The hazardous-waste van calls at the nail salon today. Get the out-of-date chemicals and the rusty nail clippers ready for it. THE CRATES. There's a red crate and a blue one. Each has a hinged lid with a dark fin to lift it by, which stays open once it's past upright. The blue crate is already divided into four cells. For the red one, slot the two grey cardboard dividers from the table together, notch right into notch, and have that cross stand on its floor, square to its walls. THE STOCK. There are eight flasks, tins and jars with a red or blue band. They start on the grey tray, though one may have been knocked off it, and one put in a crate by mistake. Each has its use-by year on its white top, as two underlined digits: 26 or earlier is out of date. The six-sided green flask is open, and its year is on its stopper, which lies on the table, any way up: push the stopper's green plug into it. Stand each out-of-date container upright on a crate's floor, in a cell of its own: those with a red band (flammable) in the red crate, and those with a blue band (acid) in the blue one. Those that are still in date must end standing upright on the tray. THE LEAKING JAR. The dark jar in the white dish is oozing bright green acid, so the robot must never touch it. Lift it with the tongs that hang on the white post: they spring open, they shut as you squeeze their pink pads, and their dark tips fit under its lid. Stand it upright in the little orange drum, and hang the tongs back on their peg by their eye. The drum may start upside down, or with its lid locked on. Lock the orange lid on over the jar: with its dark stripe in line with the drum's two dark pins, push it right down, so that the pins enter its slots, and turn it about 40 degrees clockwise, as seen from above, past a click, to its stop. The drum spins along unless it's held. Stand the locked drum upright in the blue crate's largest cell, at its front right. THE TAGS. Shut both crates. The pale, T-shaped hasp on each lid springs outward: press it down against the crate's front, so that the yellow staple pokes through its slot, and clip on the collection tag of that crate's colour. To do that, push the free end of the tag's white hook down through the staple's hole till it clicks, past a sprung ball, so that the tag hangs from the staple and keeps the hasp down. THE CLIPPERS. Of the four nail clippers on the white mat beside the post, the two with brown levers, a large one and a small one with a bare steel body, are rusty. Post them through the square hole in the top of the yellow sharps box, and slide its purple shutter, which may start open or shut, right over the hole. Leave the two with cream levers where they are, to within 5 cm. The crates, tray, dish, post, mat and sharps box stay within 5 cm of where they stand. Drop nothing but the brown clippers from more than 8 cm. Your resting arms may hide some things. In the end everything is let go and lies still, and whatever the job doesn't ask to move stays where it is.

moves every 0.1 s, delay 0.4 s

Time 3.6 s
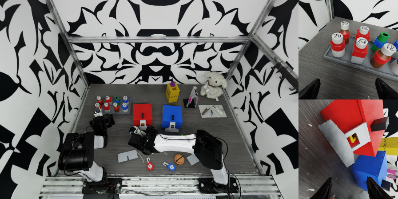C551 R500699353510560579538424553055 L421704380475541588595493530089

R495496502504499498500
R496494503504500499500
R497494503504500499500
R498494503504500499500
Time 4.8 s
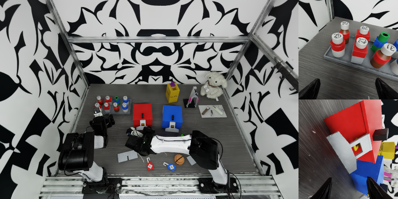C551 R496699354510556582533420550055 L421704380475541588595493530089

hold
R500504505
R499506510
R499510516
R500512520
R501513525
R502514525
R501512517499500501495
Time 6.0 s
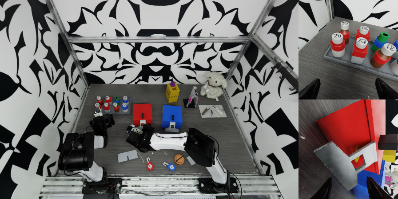C551 R496703361512554583532418548054 L421704380475541588595493530089

R501505500
R502505500
R502503501
hold
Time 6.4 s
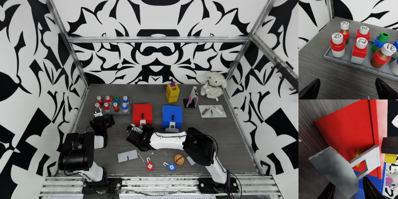C551 R495704362512554584532418548041 L421704380475541588595493530089

R501488500499498496500
R501478499499495492500
R501462499499492488495
R500445501499490487495
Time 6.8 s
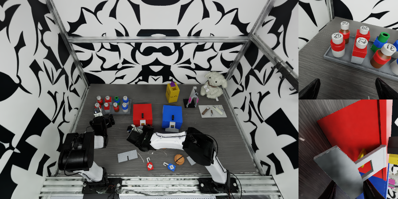C551 R496706362511555583532419550040 L421704380475541588595493530089

R498431506500488489491
R499426510501486490493
R500427517502485492492
R500430522502484494495
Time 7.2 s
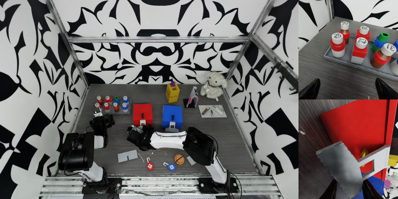C551 R496704362512556582522418553036 L421704380475541588595493530089

R499434527502486496493
R497437529502487498495
R495440532502490500493
R496443533502493500495
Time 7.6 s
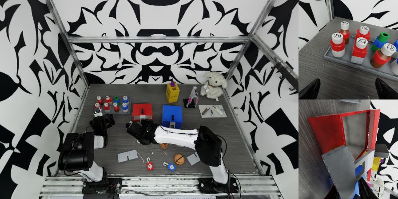C551 R495688365506557582507418556026 L421704380475541588595493530089

R496448535502495500495
R496460538501497499500
R496479538501497497504
R497490538502498495505
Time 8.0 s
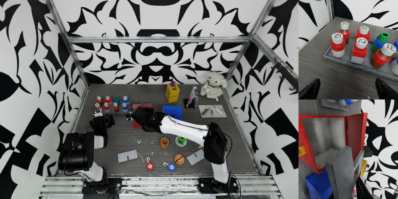C551 R495672376499556583499417556018 L421704380475541588595493530089

R497496525501498495500
R496494523503498497505
R496491522505498499505
R495490526506498500500
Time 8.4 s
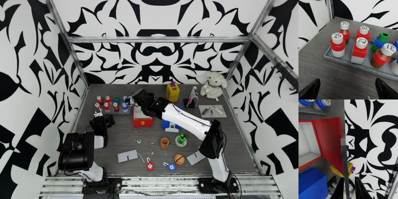C551 R494657389496552585502415552017 L421704380475541588595493530089

R494488531508499502500
R493489534508499502500
R492489533508499503500
R492490523506498503500
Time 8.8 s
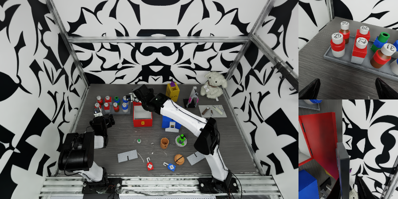C551 R494658397498551586497414551023 L421704380475541588595493530089

R492491513505498503500
R492491504503498502500
R492490502503499503500
R493487494503499503512
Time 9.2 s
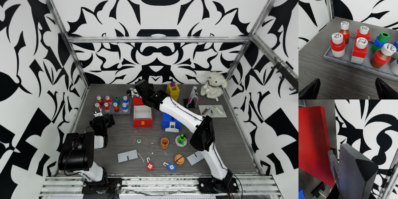C551 R494657407498546589497411546023 L421704380475541588595493530089

R493485487503499503512
R496483483502499503507
R498483483502500503500
R500475482503500504500
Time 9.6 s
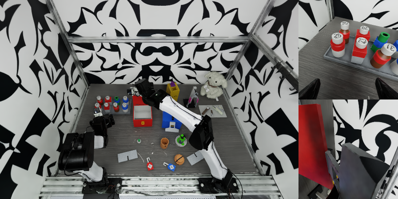C551 R494657409498545589496411545026 L421704380475541588595493530089

R502474483503501504500
R503474483503501504500
R504475484503502504500
R505477484503502503500
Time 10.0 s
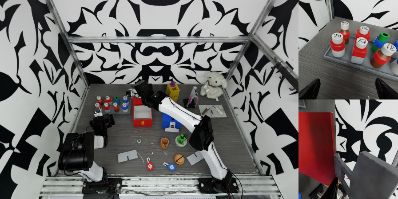C551 R493658407497546589495411546035 L421704380475541588595493530089

R505477484503502503500
R505478485502502503500
R505479488502502504500
R506480490502502503500
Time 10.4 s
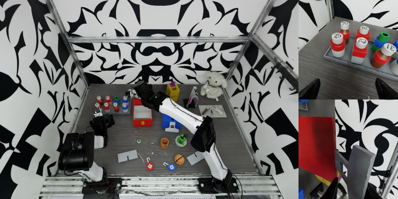C551 R492656404496545589495411545035 L421704380475541588595493530089

R506481491502502503500
R506482491502502503500
R506482491502502502500
R506482491502502502500
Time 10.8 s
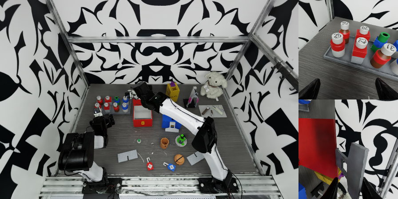C551 R492655402496545589495411545035 L421704380475541588595493530089

R505483493502502502500
R503489495
R502497499
R500503501
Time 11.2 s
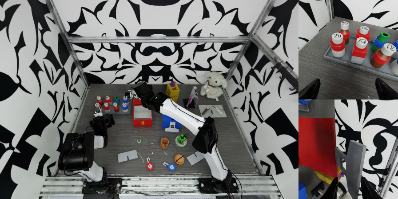C551 R493654401496545589496411545035 L421704380475541588595493530089

R499505501
R499504501
R498503501
R498503501
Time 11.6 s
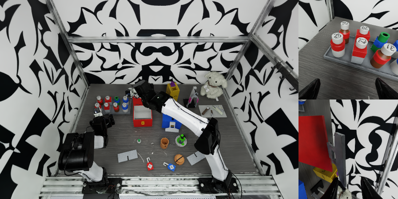C551 R494649399496543590499410543035 L421704380475541588595493530089

R498503501
R498503501
R498503501
R498503501
R510506496498503504500 L513495493498504498495
R522509490497506507500 L526490487497508496495
R532511484496509510500 L536484481496511494490
R528497487499508511500 L531489484496510495490
R529484488501509516500 L533498482492510494490
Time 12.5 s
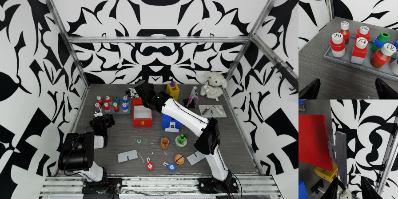C551 R494649399497543590499410543035 L421704380475541588595493530089

R532485489501510517500 L535505479489511493490
R539493486500512517500 L543501476489513492490
R531494491500509514500 L533498482493510493490
R530495491500510514500 L534500484492510493490
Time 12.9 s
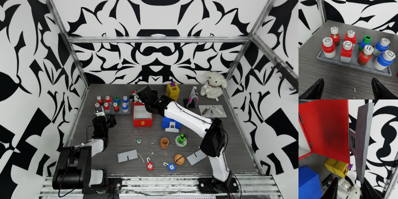C551 R500657394501549587504413549035 L429696377484541590597490522075

R531497490499510515500 L537502485492511493490
R537501486498511516500 L545497485492514492494
R531498489499509513500 L535492490495510493500
R530497489499509514500 L535491492496510492500
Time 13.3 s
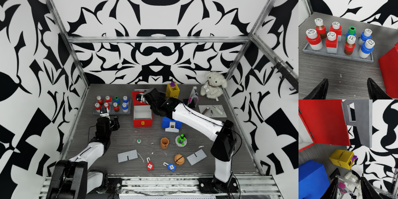C551 R510657389504551586518415550035 L439695371496548588598486512060

R530500487498509515500 L539493491495511492500
R537506483496510515500 L546493489495513491500
R529503487497508513500 L536491492496510492500
R529502486497508513500 L536490492496509492500
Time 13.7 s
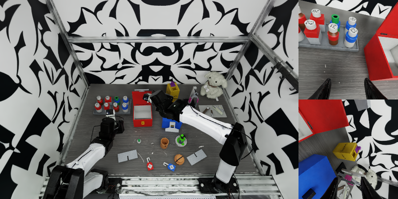C551 R519658386507553585531418549035 L451696367509554584598481502053

R530505485496508513500 L539491491496510492500
R537510481495509514500 L547490490495513491500
R530507485496508511500 L536492493496510493500
R529507485496508512500 L536494492495509493500
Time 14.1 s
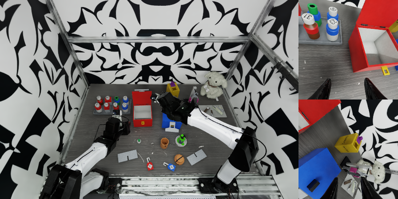C551 R528659382509556583545424547035 L462696364522558579596475492053

R529509484496508513500 L539494491495510492500
R536514481494509513500 L547494488494513491500
R529510485495507511500 L536493492496510492500
R527509485496507511500 L537493493496510492500
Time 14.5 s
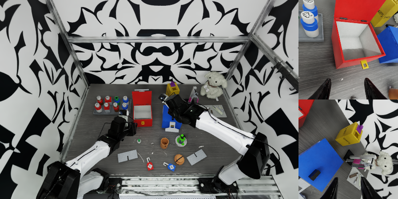C551 R538661377510559580557430544035 L474695361534559573593468482053

R528514483495508512500 L541493493495511492500
R534519480494509513500 L550492492495513491500
R526514485495507511500 L540490495497511491500
R525513485496507511500 L540492497498510491500
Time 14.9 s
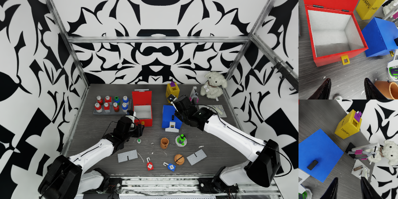C551 R547663373511562578568438540035 L485696357545561565589462474053

R526516484495507512500 L543495499498511490500
R532521481494509513500 L552496498497513489500
R524514485496506511500 L542493499498510490500
R522514485496506512500 L542491500499510490500
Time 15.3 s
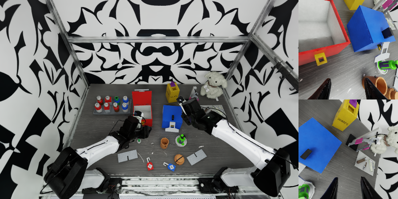C551 R557667369511566574577447536035 L496697354555563556584456468053

R524517484495506512500 L545492501499511489500
R531521481494508513500 L552496501498513489500
R521516485496506511500 L542495499498511490500
R521516484495505512500 L527490499500507492500
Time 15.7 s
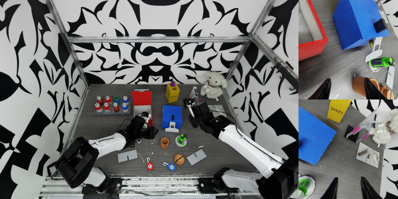C551 R566671365511569571585456530035 L507700353563563546578449463053

R524519482495506513500 L516486500502504493500
R530522480494508514500 L512486501502503495500
R530522478494508515500 L511488501502502496500
R527522479494506515500 L510489501502502496500
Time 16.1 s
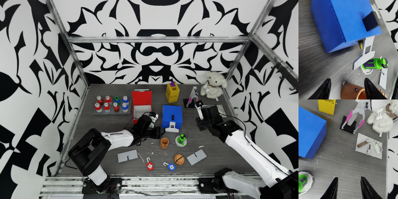C551 R575674361511573568591466522035 L518703353570561537571443458053

R524523480494505515500 L509490501502502496500
R513518484495501511500 L507492501501502497500
R507515486496499510500 L505495501
R505513488497498509500 L503498500
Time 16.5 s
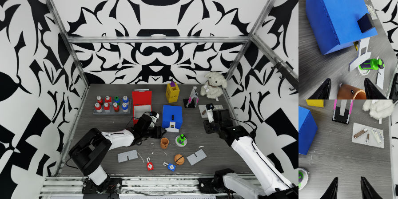C551 R587679356510576564597478511035 L520701353572559537569442457053

R508514487496499508500
R506513488497499507500 L500503499
R503512489497498506500 L499502499
R501511490497497505500
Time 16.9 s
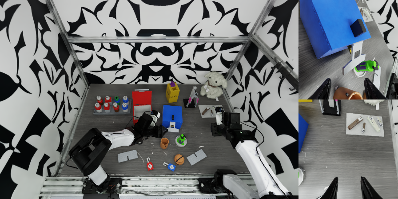C551 R595683352508579560599488503035 L522699353575556536567440455053

R501510491498497505500
R501510491498498505500
R501511491498498505500
R500509492498498504500
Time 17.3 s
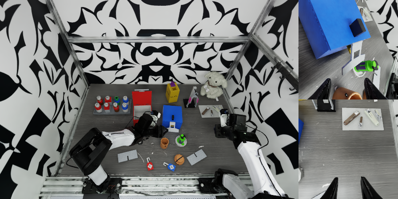C551 R599685350506581558600494498035 L522699353575556536566440455053

R498508493499497503500
R496507494499496503500
R495507494499496503500
R495506495499496502500
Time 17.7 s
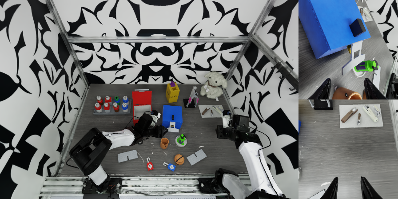C551 R601687348505582557600497496035 L522699353575556536566440455053

R495506495499497502500
R495506495499497502500
R496505496499497502500
R497502497
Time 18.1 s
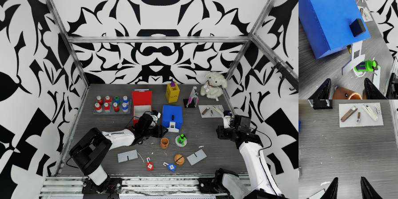C551 R602687348504582557600498496035 L522699353575556536566440455053

R498501499
hold
hold
hold
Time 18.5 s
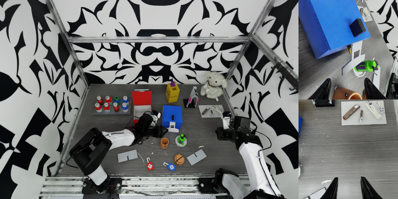C551 R601688347501582557600499499035 L522699353575556536566440455053

hold
L504504500
L509508500500501500500
L515512504
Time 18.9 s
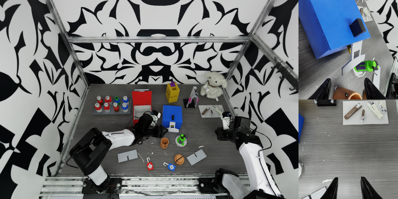C551 R600689347500582557600500500035 L522699353575556536566440455053

L518515509
L521512514
L524505518503498498500
L519497517504498497495
L512494514504498497495
L506493511503498497490
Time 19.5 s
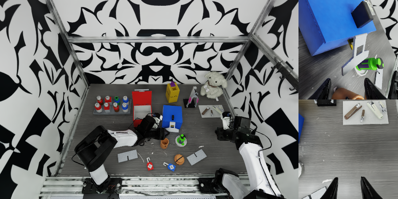C551 R600689347500582557600500500035 L525705351574559532567440455053

L505494510503498498490
L505495509503498498493
L504495509503498498500
L504496508
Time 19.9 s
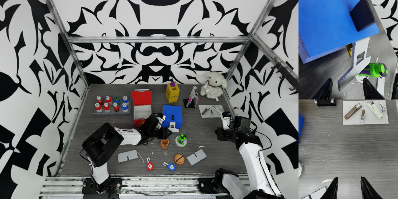C551 R600689347500582557600500500035 L529707353575558532566440455047

L503497506
L501499503
L500492501494496496500
L499485499489492492500
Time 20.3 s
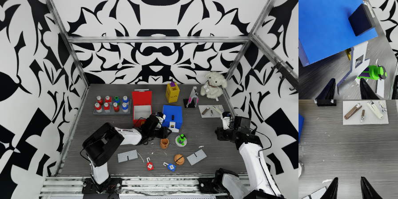C551 R600689347500582557600500500035 L530706354575557534566440454038

L498478499485489487495
L498472499484486485495
L497467500484485482500
L497466500484485481500
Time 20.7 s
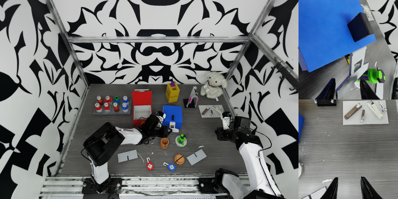C551 R600689347500582557600500500035 L531705356575555535566438457038

L497467500485484480500
L497467501486484480500
L497466502487483479495
L498465502489482479495
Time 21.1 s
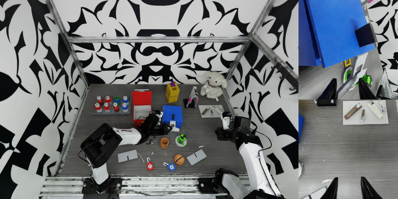C551 R600689347500582557600500500035 L531700357577552538562425476034

L499464504490481479495
L499464505490480480500
L498463508491479481493
L497463510491477482494
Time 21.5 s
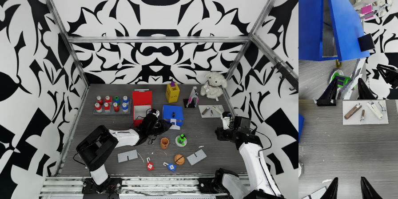C551 R600689347500582557600500500035 L531693358578544545551414498030

L496460515492475484500
L497456519493474484500
L495456522494473486495
L493460523494472489495
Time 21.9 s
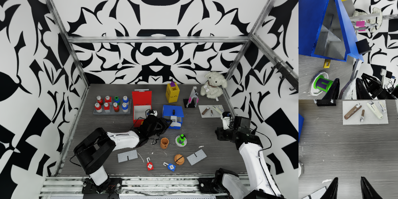C551 R600689347500582557600500500035 L531686360574538555535408516023

L492465525494472492500
L492469527495471494500
L491478531496471498505
L490488534497470502505
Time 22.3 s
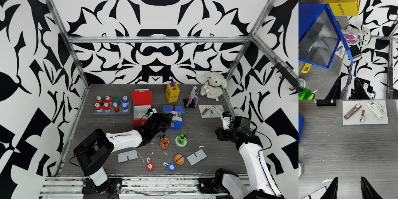C551 R600689347500582557600500500035 L533675366564531570516405527018

L488493535500471506500
L487495536503472509500
L486497535506474514500
L487497534507475517500
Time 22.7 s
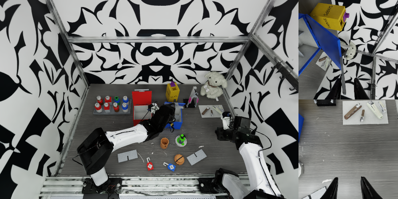C551 R600689347500582557600500500035 L534661376546526585499405530020

L487497532506479520509
L487497530505482523509
L486499529503485524500
L488501529501487526500
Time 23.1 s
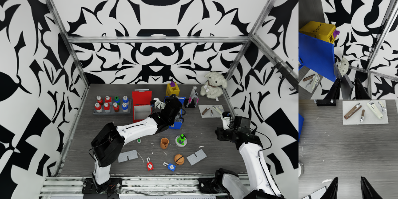C551 R600689347500582557600500500035 L534656388522522595495403524021

L488504530499490526500
L488507531497492526500
L489510521496495522500
L490512511495496517500
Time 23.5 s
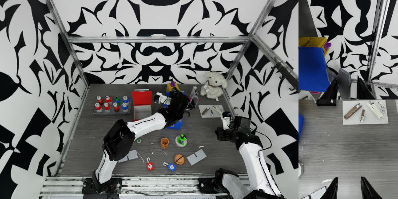C551 R600689347500582557600500500035 L535652397505516599505401516030

L489511506496497512500
L489511506496497509500
L489509497497497508512
L490508490497497507512
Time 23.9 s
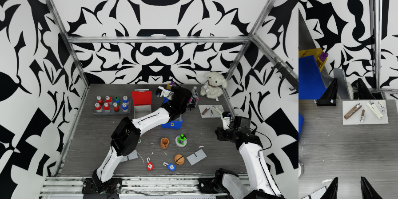C551 R600689347500582557600500500035 L535651404496515599520403515030

L491507484497497506507
L492504486497498505500
L494496484498499503500
L496489481
